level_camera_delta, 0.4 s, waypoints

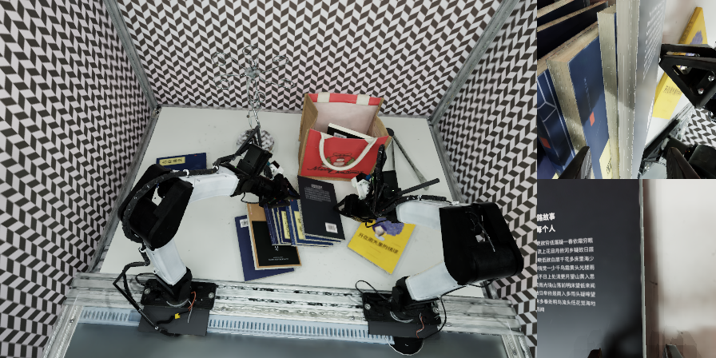R 232 839 438, -56 76 35, 81 59 0, 32. L 70 775 441, 78 63 -1, 62 -78 8, 40. Camera 867, 0 83 55, 100 0 0

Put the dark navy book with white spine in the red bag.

R487490508502502501501 L500503500500501499499
